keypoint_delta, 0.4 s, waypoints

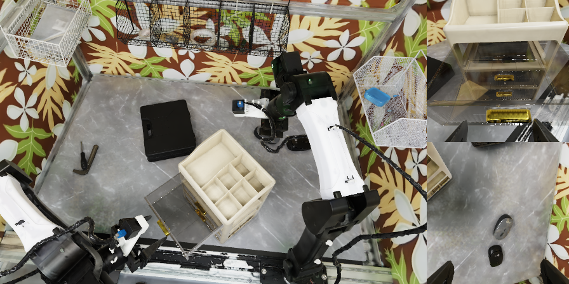R 159 607 446, -19 92 35, 5 -35 94, 83. L -128 675 151, 72 34 60, 64 2 -77, 66. Camera 887, 2 86 52, 100 -3 0

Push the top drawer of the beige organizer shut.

R474448445477497520478475520 L518499508505501491501504500
